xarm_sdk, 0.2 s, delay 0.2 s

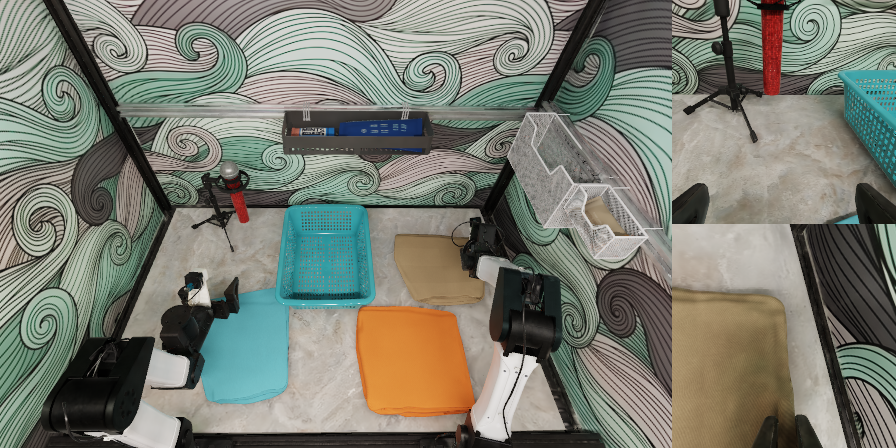R 502 -467 55, 57 -46 -68, -21 -88 42, 9. L 369 283 127, 99 -12 -12, -12 -99 6, 90. Camera -89 -14 885, 65 -1 -76, 0 -100 1
right.set_servo_cartesian([501.8, -466.7, 54.8, 148.1, -36.9, 7.1])
right.set_gripper_position(82)
left.set_servo_cartesian([368.9, 282.7, 127.3, 152.9, -82.4, 20.3])
left.set_gripper_position(850)

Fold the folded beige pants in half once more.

right.set_servo_cartesian([527.1, -472.4, 117.2, 140.9, -48.0, 11.7])
right.set_gripper_position(0)
left.set_servo_cartesian([368.9, 282.7, 127.3, 152.9, -82.5, 20.3])
